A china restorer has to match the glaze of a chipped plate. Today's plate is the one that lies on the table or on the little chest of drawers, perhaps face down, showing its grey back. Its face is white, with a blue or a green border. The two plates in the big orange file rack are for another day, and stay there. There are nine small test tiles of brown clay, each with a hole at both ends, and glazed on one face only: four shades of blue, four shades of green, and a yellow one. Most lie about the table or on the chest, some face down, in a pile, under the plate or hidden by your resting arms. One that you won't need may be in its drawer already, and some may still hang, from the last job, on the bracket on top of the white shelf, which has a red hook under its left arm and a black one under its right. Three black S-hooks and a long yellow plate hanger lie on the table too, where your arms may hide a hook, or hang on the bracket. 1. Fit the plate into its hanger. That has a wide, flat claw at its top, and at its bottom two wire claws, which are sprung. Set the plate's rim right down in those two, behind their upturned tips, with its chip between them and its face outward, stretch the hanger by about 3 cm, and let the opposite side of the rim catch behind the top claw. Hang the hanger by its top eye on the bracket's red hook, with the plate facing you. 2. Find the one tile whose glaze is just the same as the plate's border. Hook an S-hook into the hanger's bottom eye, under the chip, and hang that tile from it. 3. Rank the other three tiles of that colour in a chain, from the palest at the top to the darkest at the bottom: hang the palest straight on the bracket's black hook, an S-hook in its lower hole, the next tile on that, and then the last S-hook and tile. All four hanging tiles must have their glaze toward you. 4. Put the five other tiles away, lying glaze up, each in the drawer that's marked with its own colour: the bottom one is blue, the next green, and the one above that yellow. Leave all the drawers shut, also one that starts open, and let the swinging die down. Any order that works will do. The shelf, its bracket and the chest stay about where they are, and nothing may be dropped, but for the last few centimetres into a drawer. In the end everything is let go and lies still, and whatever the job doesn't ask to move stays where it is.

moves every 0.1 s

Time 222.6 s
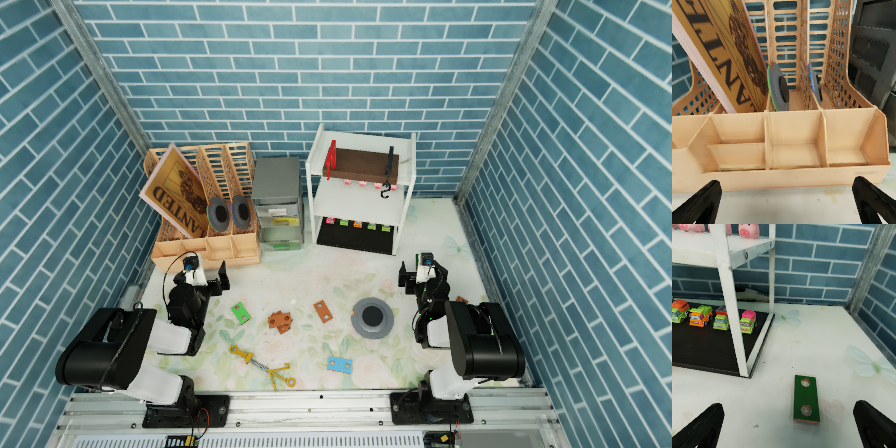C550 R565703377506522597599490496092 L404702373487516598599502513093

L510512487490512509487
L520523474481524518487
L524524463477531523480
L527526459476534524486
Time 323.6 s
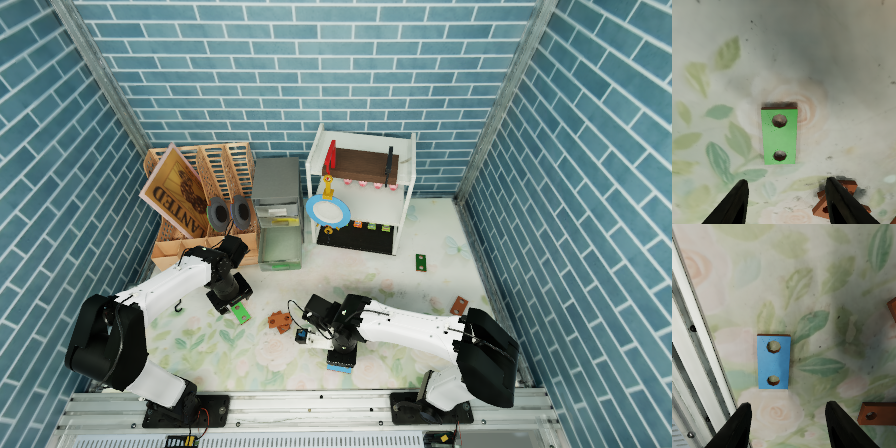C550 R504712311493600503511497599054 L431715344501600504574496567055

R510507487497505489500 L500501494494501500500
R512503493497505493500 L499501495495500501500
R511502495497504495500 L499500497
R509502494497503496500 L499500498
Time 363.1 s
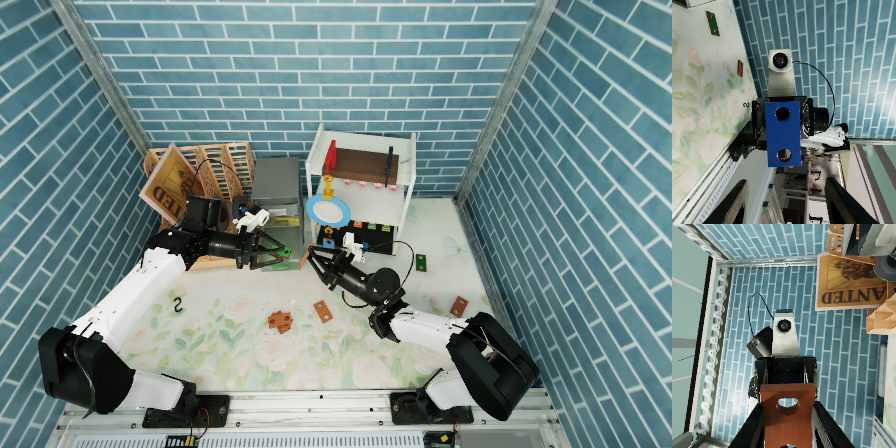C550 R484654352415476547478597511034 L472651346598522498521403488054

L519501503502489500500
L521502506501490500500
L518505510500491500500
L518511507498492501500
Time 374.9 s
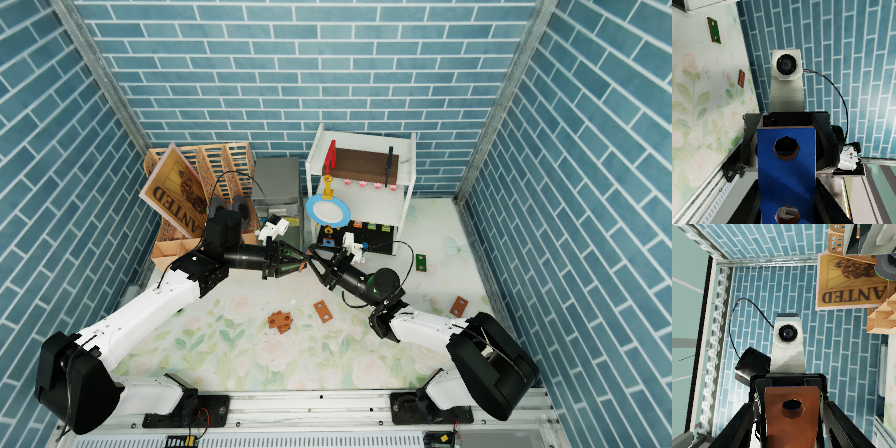C550 R484654352415476547478597511051 L485656344597523507523403490034

L501498501
hold
hold
hold
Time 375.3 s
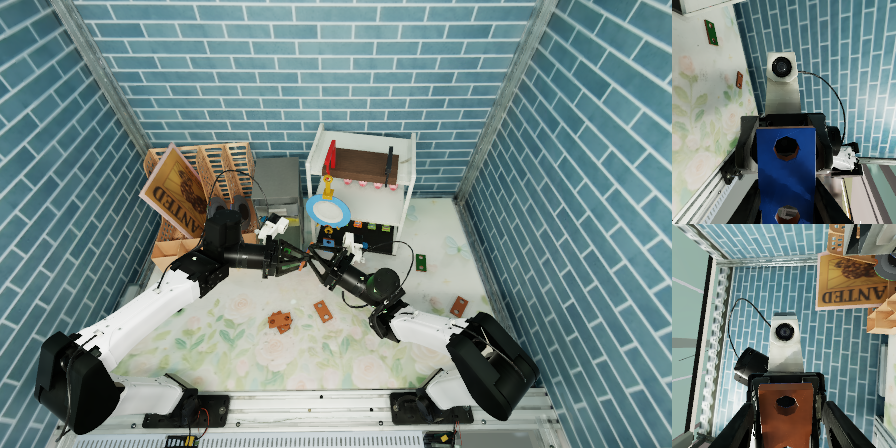C550 R484654352415476547478597511051 L486655344597522507522403489034

hold
R513510491499498498500 L491515492506504506500
R526520482497497496500 L482529485512509512500
R545538478491496487500 L484544476519515519500
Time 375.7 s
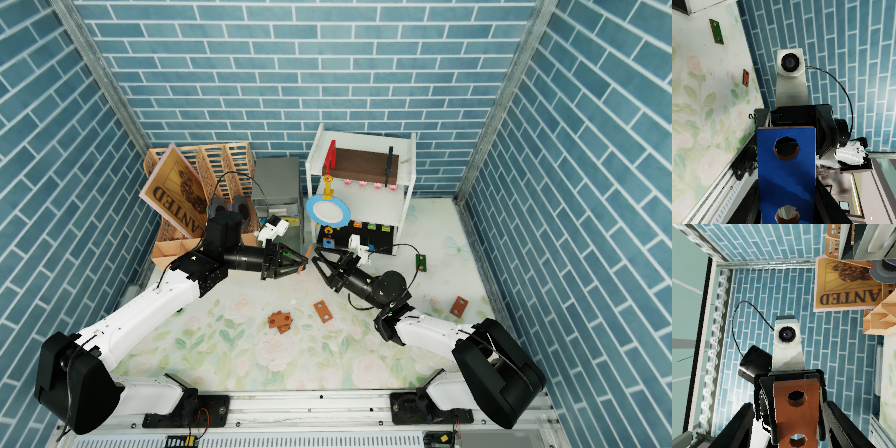C550 R487655351415476547479597511051 L485657343597525505525404485034

R555551478485495480500 L488552471524520523500
R560557483480494473500 L494554469527523525500
R560567485475493467500 L497555471529524527500
R558573485470493465500 L497554473530524527500
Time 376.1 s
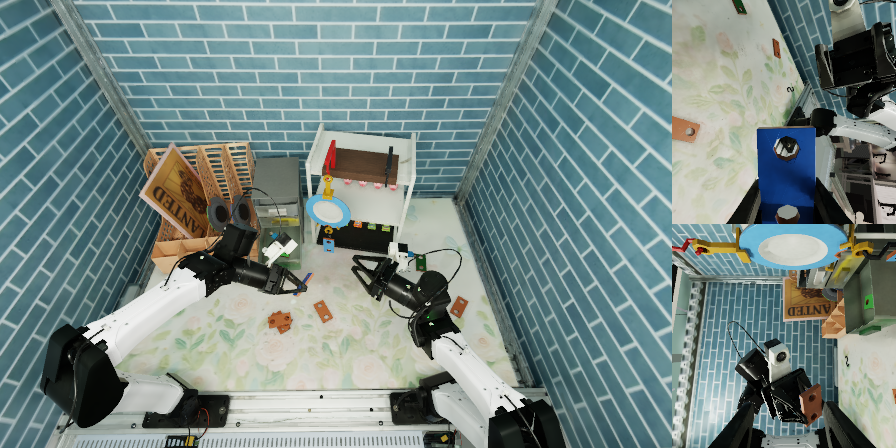C550 R513664350416501555502600502051 L482676334588548494540420455034

R557569484469493466500 L495553476531523527500
R560563483469493466500 L494553479531523527500
R566560482470494465500 L493556479530522528500
R572560483469495464500 L491561479529521530500
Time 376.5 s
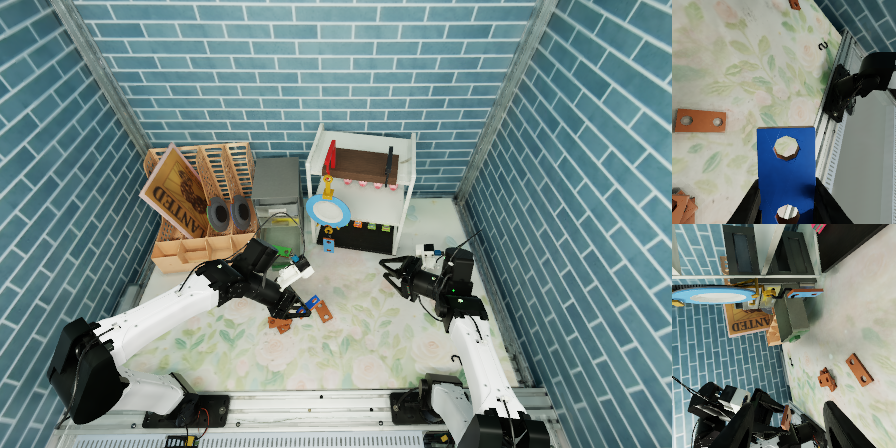C550 R530674353423534555529594483051 L483688328575566492541444428034

R577560482468495464500 L490562479529521530500
R577560479467495464500 L491559481529520529500
R571557476468494465500 L493556484530520528500
R565552475470494466500 L495553487527518524500
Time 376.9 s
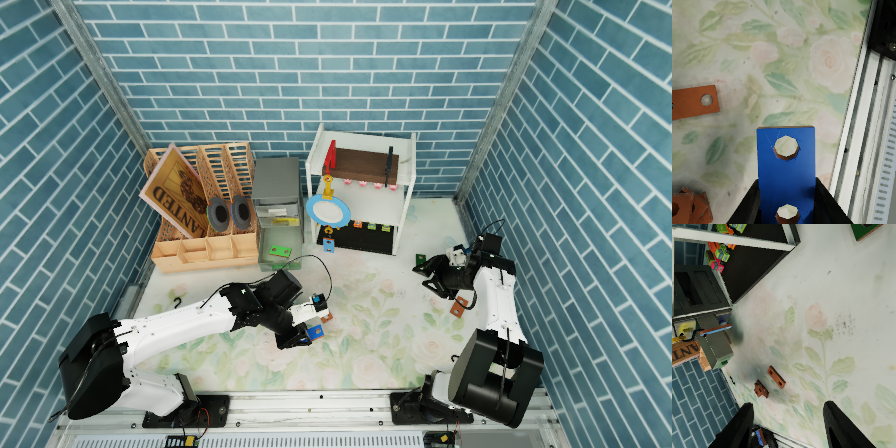C550 R560691355448575540560566455051 L482708317550587497530479407034

R567548480471496467500 L497552488525516520500
R571545485472499467500 L495549494517509513500
R572544488473501467500 L495544498510504508500
R566539489475501470500 L496530504506500504500
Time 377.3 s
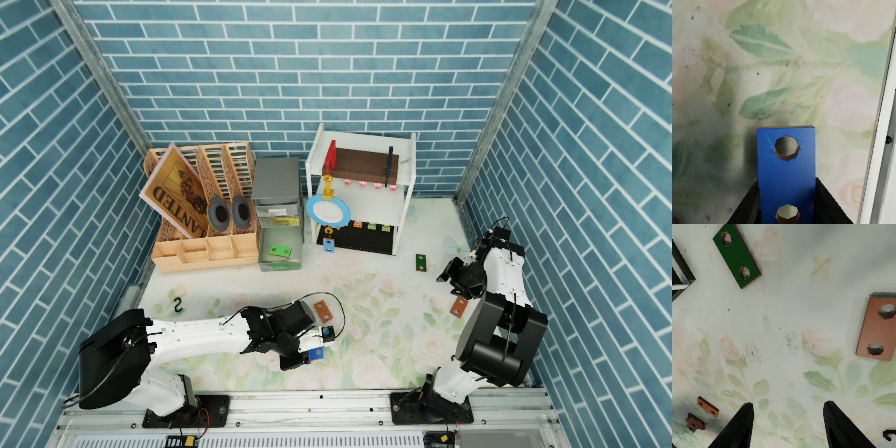C550 R582704355477595520577531444051 L481724312537593503521495402034

R561535489477501473500 L498518505504500503500
R549529492481501479500 L499510505503500502500
R540524493484501483500 L497510503502500502500
R524516492488501490500 L494510501502500503500
